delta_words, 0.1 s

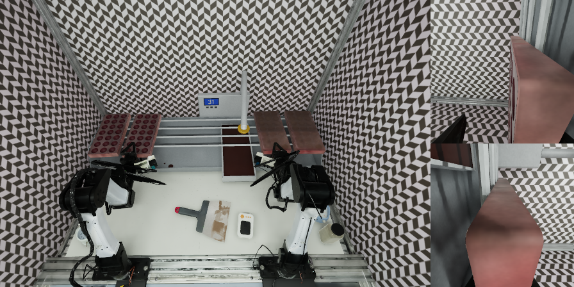R 276 742 586, -2 0 100, 0 -100 0, 24. L -381 723 563, 0 -7 100, -1 100 7, 80. Camera 879, -1 77 64, 100 1 0

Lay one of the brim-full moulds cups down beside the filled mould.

R up 6 near 1 tipaway 0 close 24 L down 19 near 3 tipnear 4
